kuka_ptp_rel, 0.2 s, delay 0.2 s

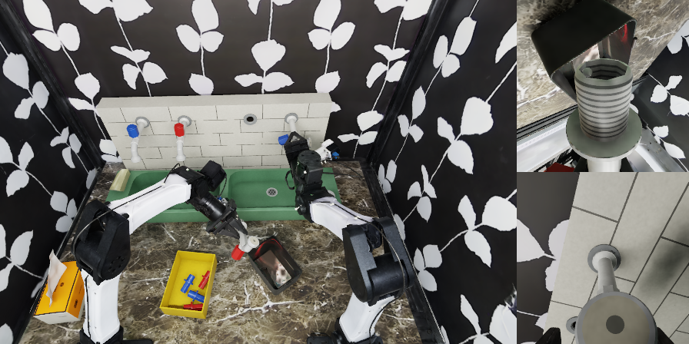R joints 17 97 61 36 13 72, 514 -199 294, 100 4 -1, 0 -31 -95, 63. L joints -34 116 95 -61 51 -52, 273 -30 162, -35 -70 -62, 39 -71 58, 18. Camera -143 -71 889, 67 -1 -74, -1 -100 0

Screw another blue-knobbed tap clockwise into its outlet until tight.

R: PTP_REL {A1 -0.01, A2 -0.05, A3 -0.20, A4 0.22, A5 -0.01, A6 0.05}
R: GRIP(94.4)
L: GRIP(0.0)
